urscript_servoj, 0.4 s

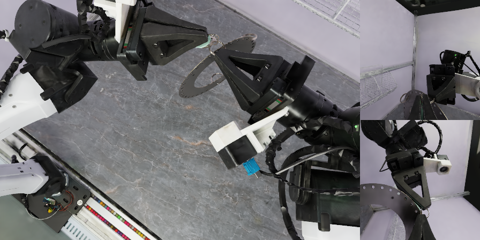R joints 30 102 100 14 -61 -71, 341 59 457, -2 99 10, 14 -10 98, 2. L joints -12 75 64 40 47 -25, 343 107 466, 44 -84 31, -89 -45 6, 2. Camera 169 7 769, 22 16 -96, 58 -81 0
servoj([0.5213, 1.7861, 1.7528, 0.2451, -1.0687, -1.2391]) # right
rq_move(251) # right
servoj([-0.2115, 1.3174, 1.1156, 0.7001, 0.8172, -0.4344]) # left
rq_move(250) # left

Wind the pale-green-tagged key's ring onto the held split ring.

servoj([0.5257, 1.7854, 1.7588, 0.2362, -1.0688, -1.2405]) # right
rq_move(255) # right
servoj([-0.3148, 1.4147, 0.9238, 1.2758, 0.5249, -0.5463]) # left
rq_move(255) # left
